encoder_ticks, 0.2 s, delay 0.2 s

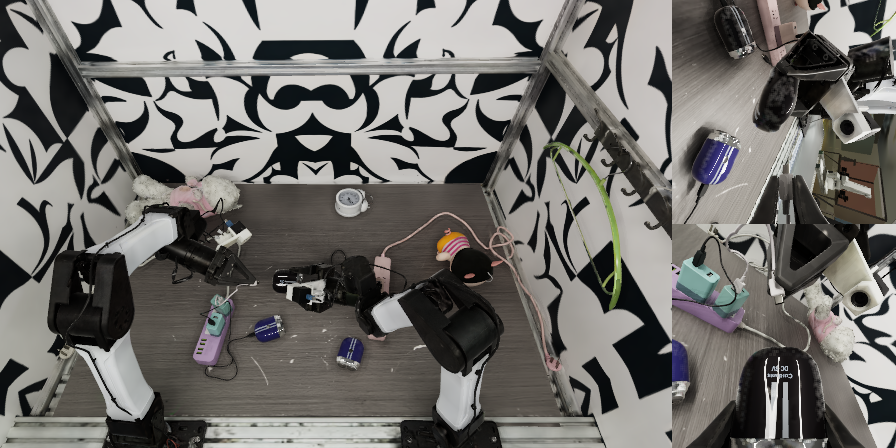R joints 36 106 39 50 -34 -51, 313 31 115, 33 91 -23, 74 -10 66, 57. L joints -4 110 81 -77 63 30, 293 128 158, -22 -88 -42, -26 -37 89, 8. Camera -132 -67 891, 63 0 -78, 0 -100 0
2453,3250,2497,2621,1666,1462,57,2003,3299,2969,1171,2760,2385,8

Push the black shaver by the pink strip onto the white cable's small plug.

2413,3305,2554,2684,1507,1384,16,2003,3299,2969,1171,2760,2385,0
